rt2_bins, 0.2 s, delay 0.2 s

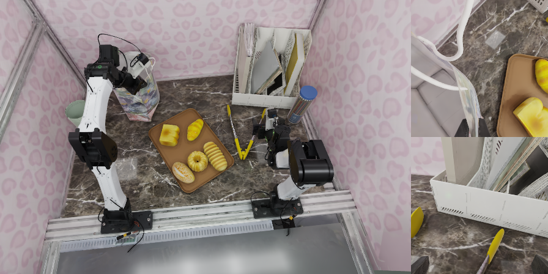R 372 -315 105, 97 4 -24, 5 -100 5, 93. L 502 196 253, 45 -45 -77, -76 -65 -7, 10. Camera -176 -10 979, 48 -3 -88, -9 -100 -2

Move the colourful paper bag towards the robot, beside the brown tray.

0 128 128 128 128 128 128 0 102 141 129 128 128 144 242
